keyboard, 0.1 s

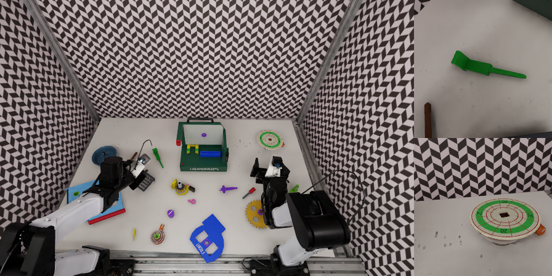R 255 735 477, 13 10 99, 99 3 -13, 94. L -273 754 463, 26 57 78, 71 44 -55, 43. Camera 870, 0 77 64, 100 0 0

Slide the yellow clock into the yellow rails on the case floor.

L> d6 s3 k1 e2 j3
